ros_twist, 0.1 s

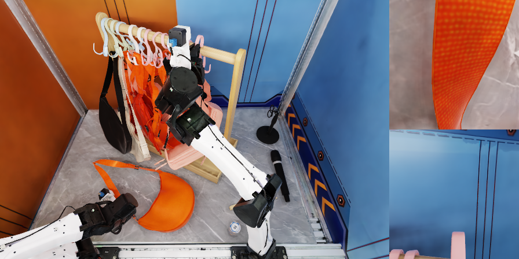R 406 -89 584, 90 -36 23, -37 -93 2, 8. L 159 191 37, 47 -3 -88, 58 -74 33, 6. Camera -108 -91 873, 63 1 -77, 0 -100 -2

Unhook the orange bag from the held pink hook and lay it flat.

right_twist: {linear: {x: -0.007, y: 0.003, z: 0.002}, angular: {x: 0.00, y: 0.00, z: 0.00}}
right_gripper: {position: 0.000}
left_twist: {linear: {x: 0.000, y: 0.000, z: 0.000}, angular: {x: 0.00, y: 0.00, z: 0.00}}
left_gripper: {position: 0.000}
